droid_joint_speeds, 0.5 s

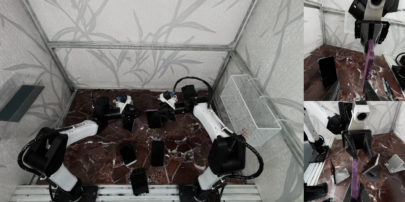R joints 10 94 79 -48 -69 -53, 320 -89 277, 1 95 -30, 99 -5 -13, 11. L joints -23 96 52 36 57 -3, 341 6 249, 17 -98 -8, -97 -18 17, 38. Camera -116 -47 886, 64 -2 -77, 0 -100 2

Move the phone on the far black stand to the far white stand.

[-0.17, -0.17, -0.09, -0.10, 0.00, -0.01, 1.00, -0.25, 0.17, 0.37, -0.46, -0.61, 0.07, 0.60]
